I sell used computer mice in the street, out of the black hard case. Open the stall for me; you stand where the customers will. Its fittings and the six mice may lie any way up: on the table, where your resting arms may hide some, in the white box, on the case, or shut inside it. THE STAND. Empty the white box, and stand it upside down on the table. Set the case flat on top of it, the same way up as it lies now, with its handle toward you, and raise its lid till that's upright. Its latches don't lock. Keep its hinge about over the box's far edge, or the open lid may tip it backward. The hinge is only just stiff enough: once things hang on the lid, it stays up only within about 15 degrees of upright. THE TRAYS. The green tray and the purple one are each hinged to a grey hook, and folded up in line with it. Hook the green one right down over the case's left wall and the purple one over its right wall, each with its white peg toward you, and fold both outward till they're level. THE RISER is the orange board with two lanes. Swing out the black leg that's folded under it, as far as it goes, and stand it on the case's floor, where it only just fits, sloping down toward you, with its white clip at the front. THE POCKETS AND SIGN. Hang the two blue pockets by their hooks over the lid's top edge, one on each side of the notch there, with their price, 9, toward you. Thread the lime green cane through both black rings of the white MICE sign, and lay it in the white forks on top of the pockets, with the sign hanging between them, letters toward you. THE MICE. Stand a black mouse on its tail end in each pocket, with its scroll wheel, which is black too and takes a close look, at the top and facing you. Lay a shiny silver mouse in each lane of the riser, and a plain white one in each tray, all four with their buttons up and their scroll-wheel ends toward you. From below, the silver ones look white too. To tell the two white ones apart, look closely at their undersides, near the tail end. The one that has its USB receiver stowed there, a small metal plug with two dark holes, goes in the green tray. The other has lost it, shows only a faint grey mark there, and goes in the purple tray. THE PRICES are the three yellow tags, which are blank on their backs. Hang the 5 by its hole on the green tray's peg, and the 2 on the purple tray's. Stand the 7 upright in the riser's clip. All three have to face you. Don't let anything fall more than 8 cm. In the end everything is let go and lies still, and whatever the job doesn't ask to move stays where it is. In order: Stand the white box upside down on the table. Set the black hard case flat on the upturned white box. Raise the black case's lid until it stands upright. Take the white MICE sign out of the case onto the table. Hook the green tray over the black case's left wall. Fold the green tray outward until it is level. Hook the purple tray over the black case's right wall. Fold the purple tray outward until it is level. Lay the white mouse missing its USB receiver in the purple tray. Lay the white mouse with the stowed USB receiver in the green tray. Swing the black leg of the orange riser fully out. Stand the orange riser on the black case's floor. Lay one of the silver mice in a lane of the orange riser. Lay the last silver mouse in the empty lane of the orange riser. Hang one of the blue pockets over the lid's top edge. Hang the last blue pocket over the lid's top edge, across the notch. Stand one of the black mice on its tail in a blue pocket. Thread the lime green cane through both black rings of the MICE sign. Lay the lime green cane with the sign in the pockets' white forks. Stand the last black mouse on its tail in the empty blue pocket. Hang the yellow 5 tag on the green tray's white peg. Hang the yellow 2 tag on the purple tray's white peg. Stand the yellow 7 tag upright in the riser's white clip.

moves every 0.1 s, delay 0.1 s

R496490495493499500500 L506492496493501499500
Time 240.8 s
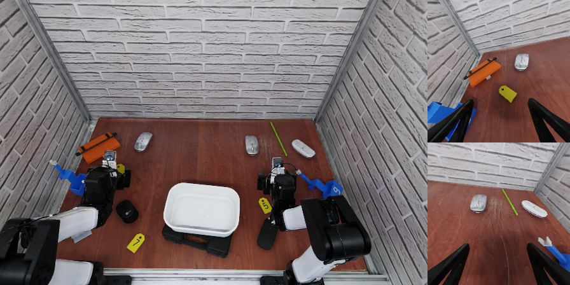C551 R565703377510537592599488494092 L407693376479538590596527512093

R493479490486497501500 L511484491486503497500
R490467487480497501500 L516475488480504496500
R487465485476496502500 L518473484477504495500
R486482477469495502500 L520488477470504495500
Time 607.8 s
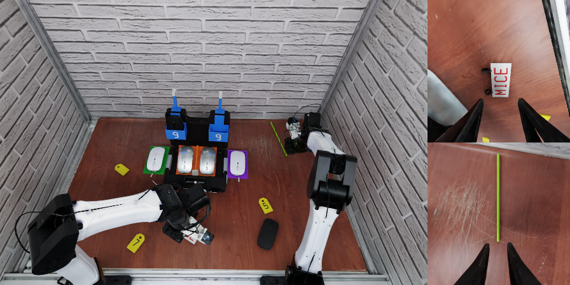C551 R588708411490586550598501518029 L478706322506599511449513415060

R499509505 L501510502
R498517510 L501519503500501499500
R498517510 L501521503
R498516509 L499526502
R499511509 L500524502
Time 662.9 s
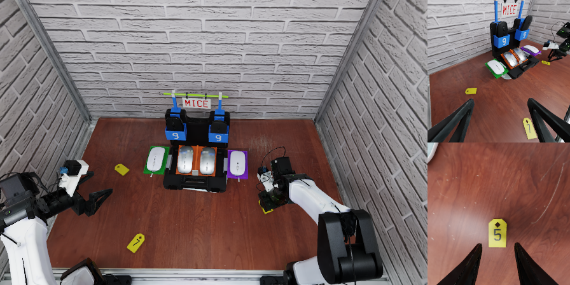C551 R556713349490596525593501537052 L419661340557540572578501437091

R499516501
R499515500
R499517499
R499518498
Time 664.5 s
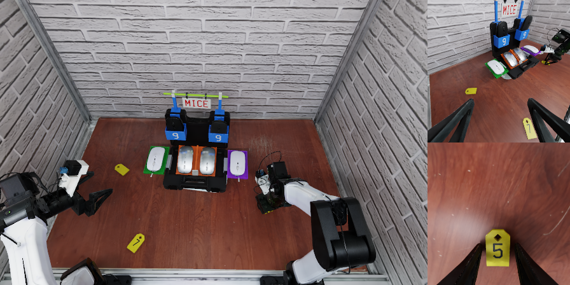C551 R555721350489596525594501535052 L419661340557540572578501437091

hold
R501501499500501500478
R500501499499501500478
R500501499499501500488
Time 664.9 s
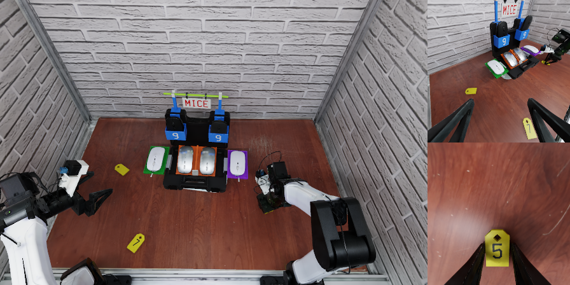C551 R556721350490596525594501535039 L419661340557540572578501437091

hold
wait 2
R500493498499500500506
R500486499
R500471500
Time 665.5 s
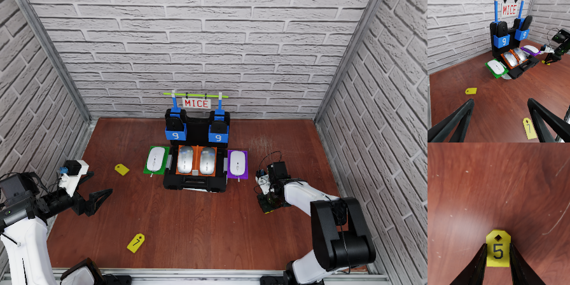C551 R556721350490596525594501534035 L419661340557540572578501437091

R500456501
R499458505503500500500
R499469504504500500500
R500485500
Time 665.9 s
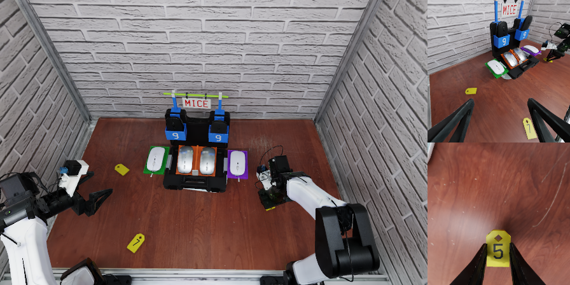C551 R556713351490596524594501534035 L419661340557540572578501437091

R500491498
R500490502
R500490504503499500500
R499490505504499500500
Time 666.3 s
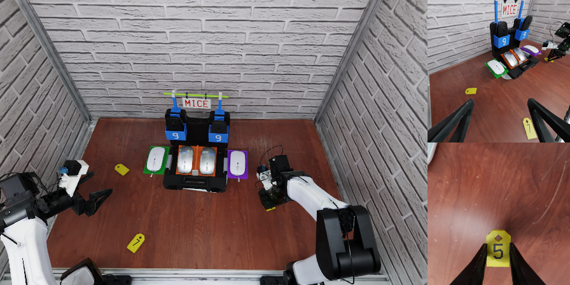C551 R556712349490597522594502534035 L419661340557540572578501437091

R499491506504499500500
R499493505
R500496504
hold
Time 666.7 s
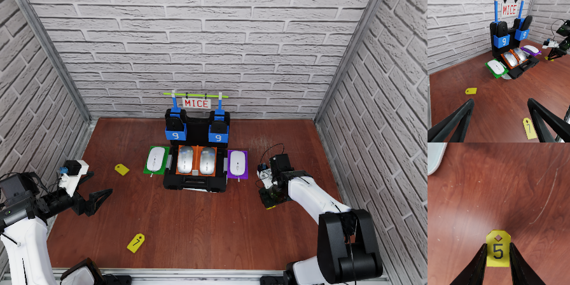C551 R555710350490596525594501534035 L419661340557540572578501437091

hold
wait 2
R486499495504501501500
R472497490508503502500
R461497486512504503500
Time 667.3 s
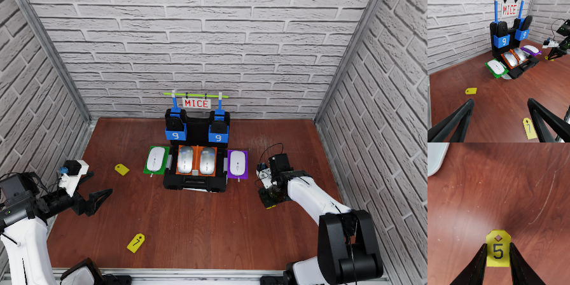C551 R553709350490596527593499536035 L419661340557540572578501437091

R472501489509506503500
R475502492510509502500
R473502493512511502500
R465501489514511503500
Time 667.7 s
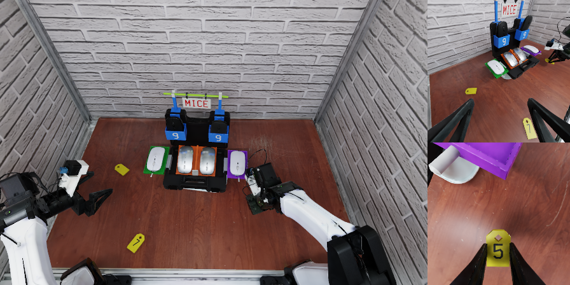C551 R541707345488592537593498537035 L419661340557540572578501437091

R475500494511510503500
R478499497512512503500
R475499497514513503500
R467499491515512503500
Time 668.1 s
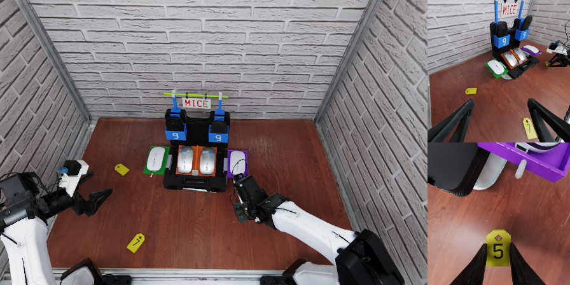C551 R530706341487587547594496534035 L419661340557540572578501437091

R477500495513511504500
R480500499513513504500
R478502498514514503500
R469502494515512502500
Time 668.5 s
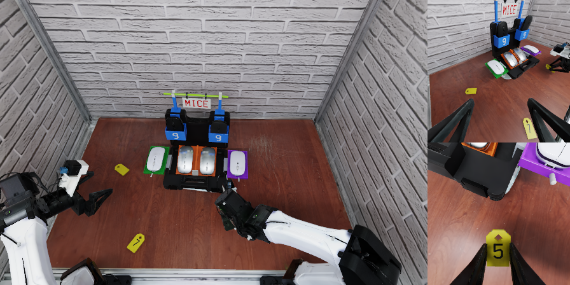C551 R519704337486581558595495530035 L419661340557540572578501437091

R476500498513511503500
R475494503515513505500
R470489504517513506500
R461490500518512505500
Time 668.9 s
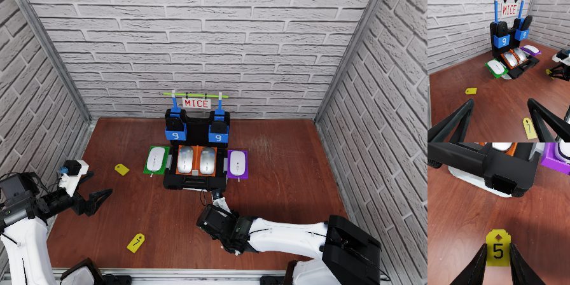C551 R510705333489574566596492526035 L419661340557540572578501437091

R472492501515510505500
R474492504516511505500
R474492504517511505500
R464493502519511504500
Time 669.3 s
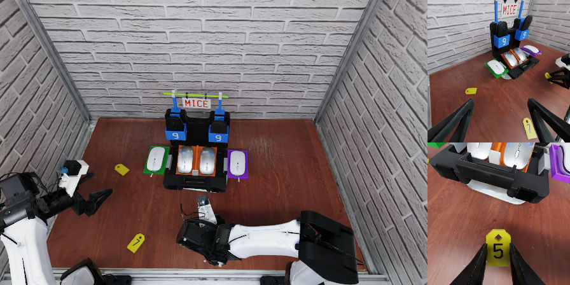C551 R498703331489565575598492520035 L419661340557540572578501437091

R473495500515508504500
R475494504516509503500
R475493506517510503500
R465493506519510502500
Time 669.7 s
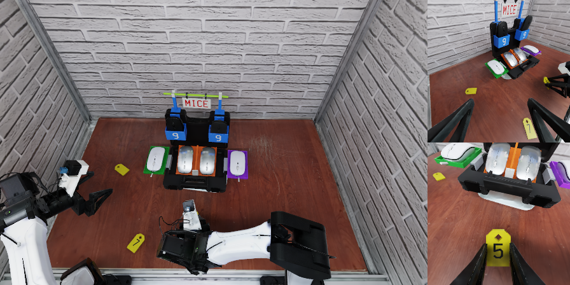C551 R486702329491555583599494515035 L419661340557540572578501437091

R476496503515507501500
R479496508516508500500
R479496512517508500500
R468496514519508500500
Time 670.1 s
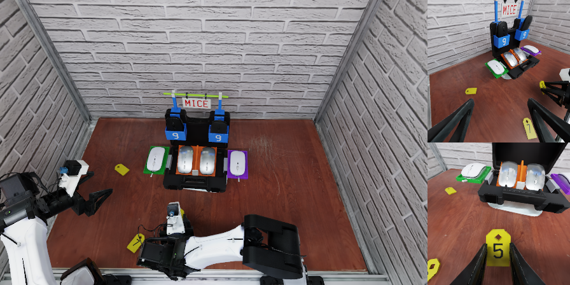C551 R474699330493543590599496510035 L419661340557540572578501437091

R477499510515506500500
R478497514515506500500
R477496520516506500500
R470496526517507500500
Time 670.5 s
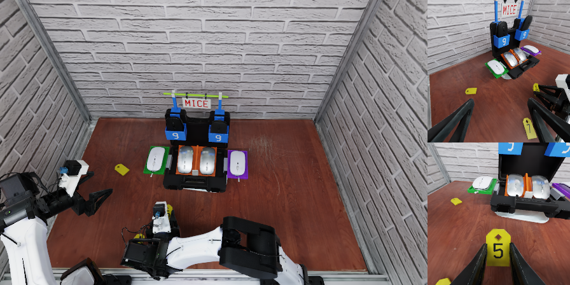C551 R464698333496532595600498505035 L419661340557540572578501437091

R479500521514506499500
R484500528513506499500
R486499534512506499500
R482499539512506500500
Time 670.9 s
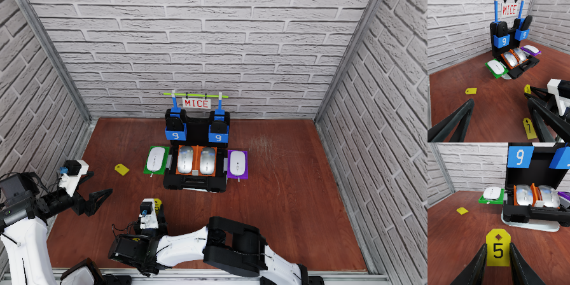C551 R455697339498521598600498503035 L419661340557540572578501437091

R486500533510506500500
R490500528508505500500
R494500524507504500500
R495502523506503500500
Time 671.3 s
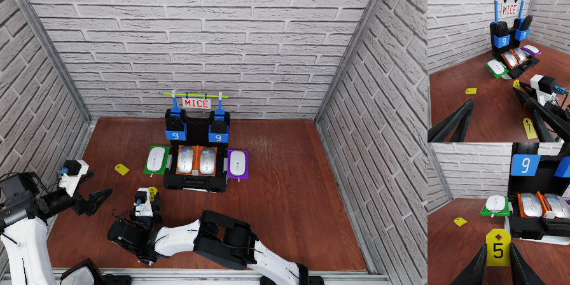C551 R450696350501514599600498499035 L419661340557540572578501437091

R497506520504503500500
R498508518503503500500
R499508517503503500500
R500510514
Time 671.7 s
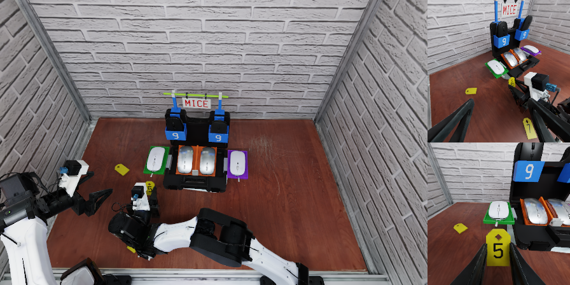C551 R447694355502510599600499498035 L419661340557540572578501437091

R500512513
R499512512
R498512513
R499513510
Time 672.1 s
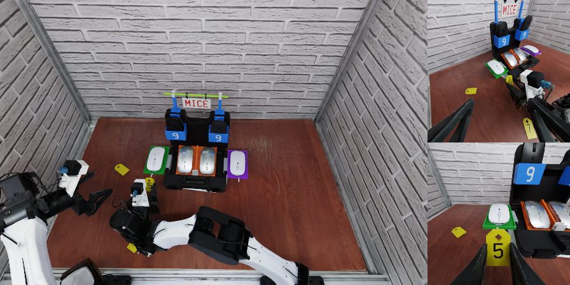C551 R447693358503508600600498497035 L419661340557540572578501437091

R500514507
R501516505
R501516504
R501516504
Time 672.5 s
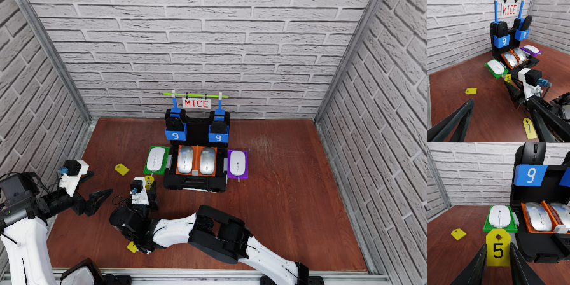C551 R447692359504508600600499497035 L419661340557540572578501437091

R501516504
R501514503
R501508503
R500502501
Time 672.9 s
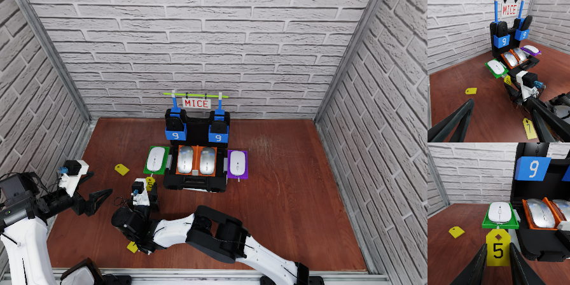C551 R447696360504508600600498496035 L419661340557540572578501437091

hold
hold
hold
hold
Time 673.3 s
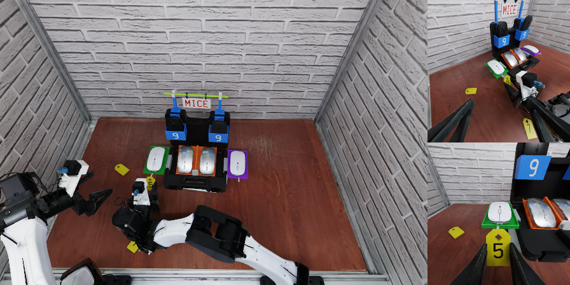C551 R447696360504508600600499496035 L419661340557540572578501437091

R500501502
R500502505
R500502505
R500503507
R500503508
R499502507
R499501505
